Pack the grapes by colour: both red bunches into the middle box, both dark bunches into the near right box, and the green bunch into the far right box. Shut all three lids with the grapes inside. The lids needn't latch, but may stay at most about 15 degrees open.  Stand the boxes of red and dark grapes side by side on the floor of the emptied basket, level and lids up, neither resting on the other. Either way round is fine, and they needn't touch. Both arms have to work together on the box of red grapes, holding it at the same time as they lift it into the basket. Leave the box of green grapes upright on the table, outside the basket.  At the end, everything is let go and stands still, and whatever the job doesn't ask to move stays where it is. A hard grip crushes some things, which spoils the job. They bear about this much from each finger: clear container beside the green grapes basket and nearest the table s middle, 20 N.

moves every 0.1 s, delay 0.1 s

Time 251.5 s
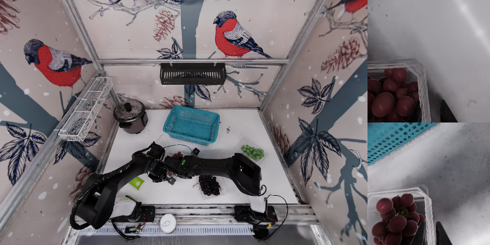C550 R499704346504579562576537447014 L471714329533594505442524422019

R498487498500500502507 L499496508502497501500
R498487499 L499496508502497501500
R499489499 L499496508502497501500
R499489499 L499496507502498501500
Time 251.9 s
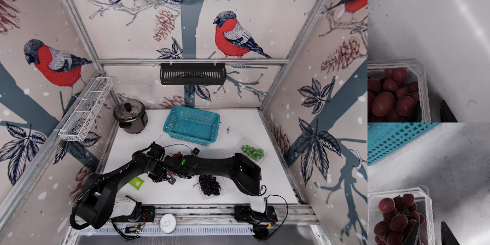C550 R499703346505579562577537447023 L471714329533594505443524421020

R499489499 L499498507503498500500
R499489499 L500499505
R498490499 L500499504
R498490499 L500499503
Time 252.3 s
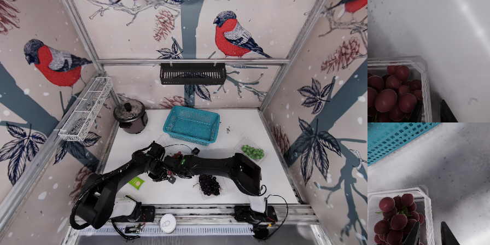C550 R499703346505579561577536447023 L471713330532595505444524421020

R498491500 L500499502
R498493500
R499497500
hold
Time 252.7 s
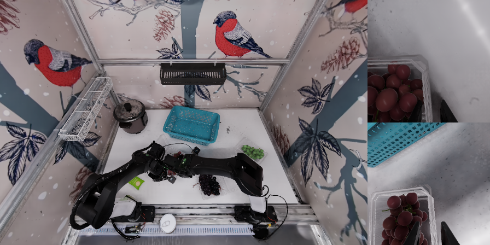C550 R499700346504579562576538447023 L471713330532595506444524421020

hold
hold
hold
L499502498
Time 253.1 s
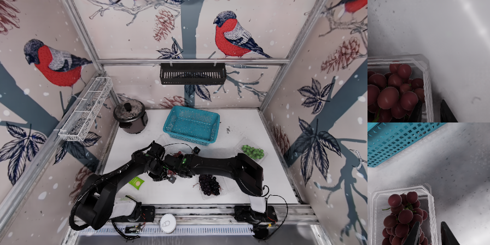C550 R499700346503579562576538447023 L471712331532594508444526421020

L499502498
R500503501498496498500 L499502498
R500506503496493497500 L499502498
R500507505495490497500 L499501498
R500508507495489496500
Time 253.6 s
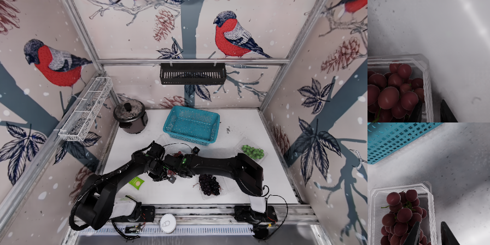C550 R498701346502580560578537449023 L471713331532594508444526421020

R501512509496491497500
R501515510498494497500
R501514507499496498500
R501515507499497498500 L500502500498499500500
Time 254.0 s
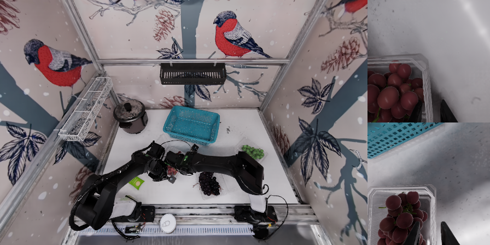C550 R498702348499582557581534453023 L471713331532594508444526421020

R502518507499498498500 L499503500497498500500
R503520508499499497500 L499504501497497500500
R504520506499499497500 L500504500497497500500
R504522505498499496500 L501505500496497500500
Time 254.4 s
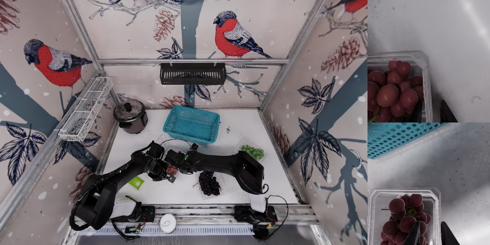C550 R498702350497581558581536454023 L471713331532594508445525420020

R504525505498499496500 L501505500496497499500
R504527506498499496500 L501506501496496499500
R505530507498499495500 L502505501496496499500
R506529504497499495500 L503504501497497499500
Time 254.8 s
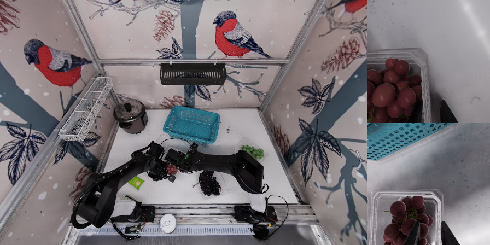C550 R497702351495581559581538454023 L470714331532595507448523418020

R507529502497499494500 L503503500497498499500
R508529500496499493500 L503502500
R509528499496499493500 L503502500
R510527498496499493500 L503502500
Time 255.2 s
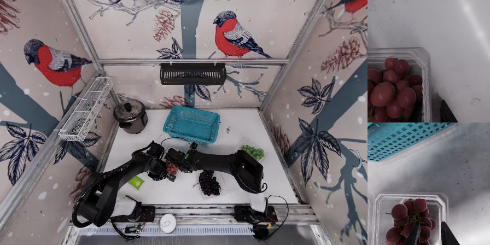C550 R496703353494580559580539455023 L470714331531595506449522417020

R510527498496499493500 L503501500
R510525497496499493500 L503500501
R511521495496499493500 L502499501
R512519493496499492500 L502498501
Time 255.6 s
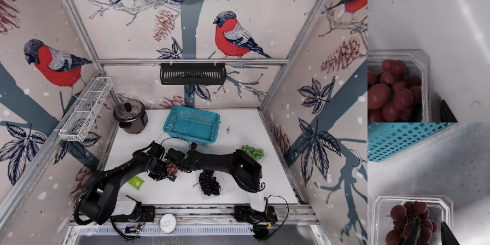C550 R495705354493580560580541455023 L471715331532595505450521416020

R513518493495499492500 L501498501
R513517492495499492500 L501498502
R513517492495499492500 L501498502
R513517492495499492500 L501498502
R513517492495499492500 L501498502
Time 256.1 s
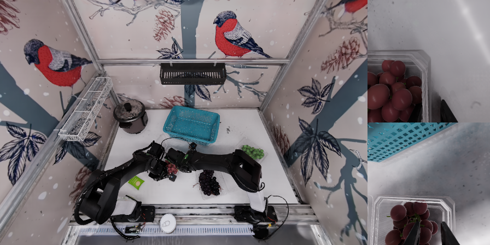C550 R495705355493579561580541456023 L471715331532595504450521416020

R513517492495499492500
R513517492495500492500
R513516491495500492500
R513516492495500492500
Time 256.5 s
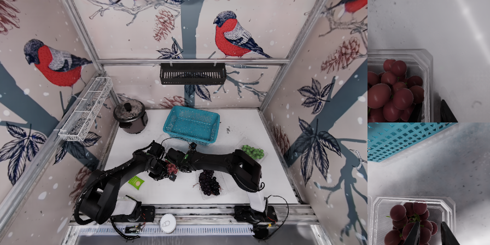C550 R495705355493579561580541456023 L471715331532595505450521416020

R513516491495499492500
R513516491495499493500
R500500500500500500500
hold
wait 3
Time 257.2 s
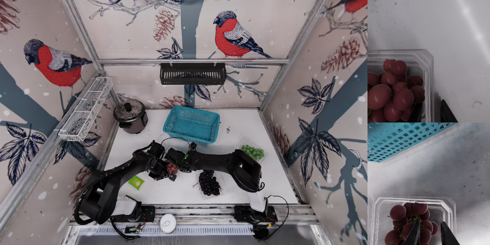C550 R495705355493579561580541456023 L471715331532595505450521416020

hold
R502493496
R502485492
R504481488
R507478485499500498500
R509478481498500498500
R510479479498500498500
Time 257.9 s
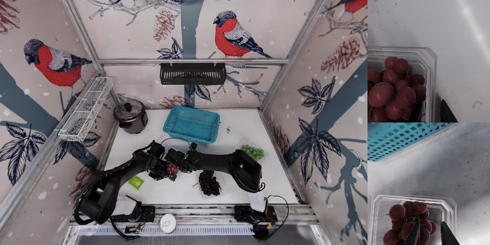C550 R497705353496580559581537455023 L471715332532594505450522416020

R510479479498501499500
R509480480499501500500
R507481485
R504485491501501503500
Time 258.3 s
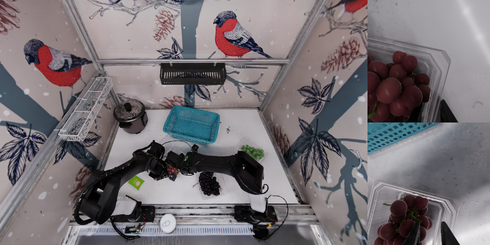C550 R500704348501583556584530455023 L471714332533594505450522416020

R501488497501502504500
R500488499501502504500
R498490501501502504500
R497492502501502504500
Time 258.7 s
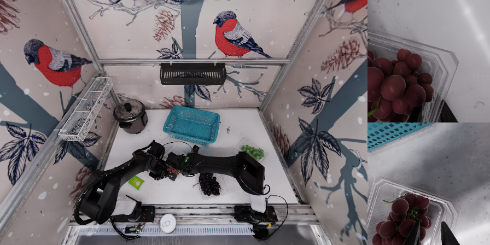C550 R501704347501583556584529455023 L471714332533594506450522416020

R496492502501501504500
R494493503501501504500
R492494505501501504500
R492494505501501504500
R493494505501501504500
R493493504501501504500
R493493503502501504500
R493492503502501504500
R493493503502501504500
R493493503502501504500
R494493503502501504500
R495493503501501504500
R495493503501501503500
R495494503501501503500
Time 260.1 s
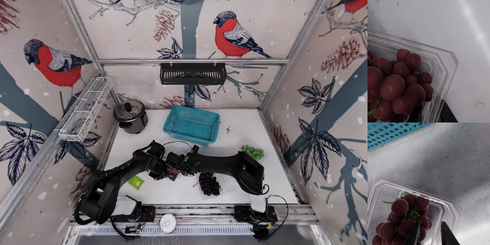C550 R501704347501583555584529454023 L471714332533594505450522416020

R496494502502501503500
R498496502
R498496502
R499497502
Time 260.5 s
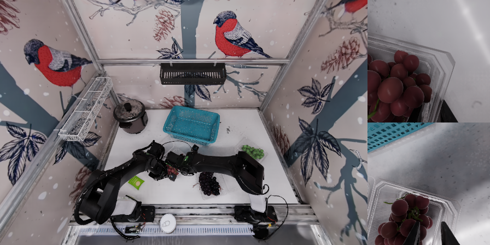C550 R500704347500583555583530454023 L471715331532595505450521416020

R499497501
R499497501
R500497501
R501497501
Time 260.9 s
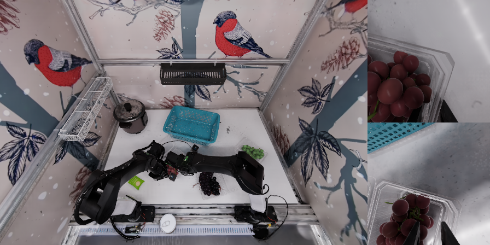C550 R499704347499583556583532454023 L471715331532595505450521416020

R501498501
R501498500
R501498500
R502498500
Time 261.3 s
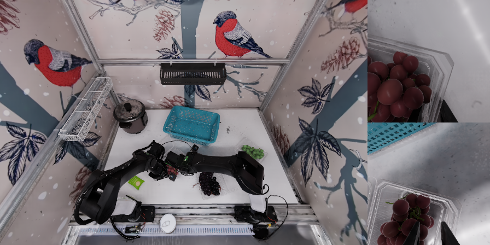C550 R499704348499583556583532454023 L471715331532595505450521416020

R502498500
R502498500
R501498500
R501498500
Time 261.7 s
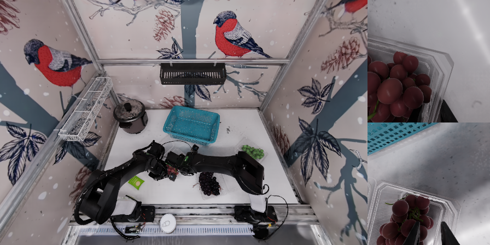C550 R499704348500583556583532454023 L471715331532595505450521416020

R500498500
R500498500
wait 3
R498493501
R495485502
R494478502
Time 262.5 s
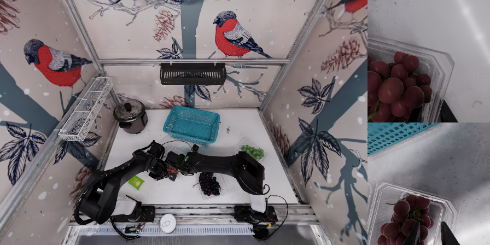C550 R499703348500582557583532454023 L471715332532595505450521416020

R493474503
R499476501
R503476499
R503482498
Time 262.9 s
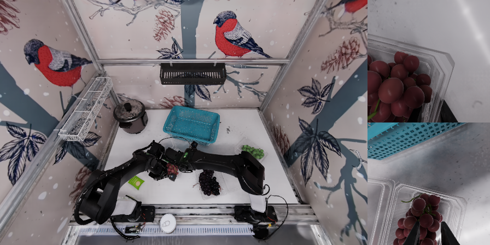C550 R497696349499582557582533454023 L471715332532595505450521416020

R502488499
R504497494499503499500
R506502489499507499500
R507504486499510500500 L500500500500503500500
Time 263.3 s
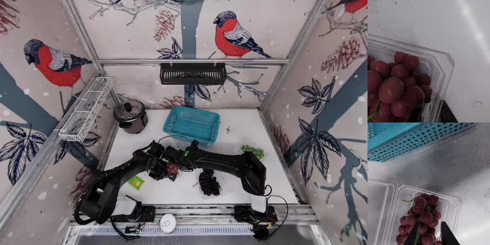C550 R499693348500582557582532453023 L471715332532595505450521416020

R507505483500511500500 L501499500500506500500
R507506482500512500500 L501499500500509499500
R509508483500513499500 L501497501500510499500
R509508487499510499500 L502496502501509498500
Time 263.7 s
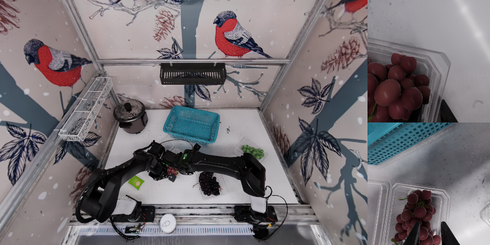C550 R500693344504582557576534445023 L471715332532595503446521419020

R508510489499509498500 L502496501501508498500
R507511491499507497500 L503496500500508498500
R506513491499507497500 L503496500500508498500
R505513492499504497500 L503496500499506498500
